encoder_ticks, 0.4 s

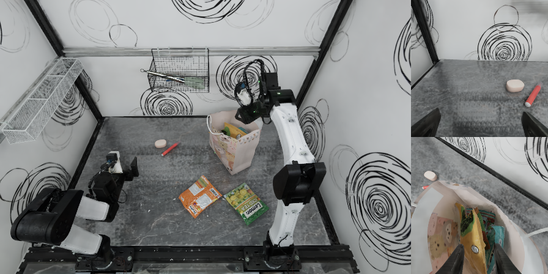R joints 3 110 122 -67 -22 -28, 467 -209 297, 50 41 -76, 62 -79 -1, 34. L joints -6 87 9 70 -7 0, 357 292 134, 99 2 -14, 2 -100 0, 93. Camera -128 -61 879, 64 0 -77, -1 -100 0
2086,3302,3433,1290,1802,1734,34,1979,3041,2154,2844,1971,2045,93

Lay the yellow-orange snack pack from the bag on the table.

2080,3450,3554,1189,1721,1588,33,1979,3041,2154,2844,1971,2045,93
